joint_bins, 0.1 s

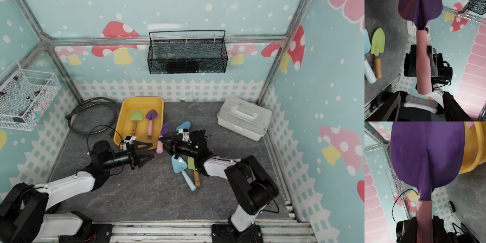R joints 31 95 41 45 -37 100, 332 7 178, 39 91 -13, -29 -1 -96, 20. L joints -25 76 27 42 45 -99, 272 50 197, 34 -94 -9, 27 0 96, 57. Camera -118 -86 887, 62 0 -78, 1 -100 0

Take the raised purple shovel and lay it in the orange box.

127 128 128 128 126 128 0 126 132 132 128 124 128 158
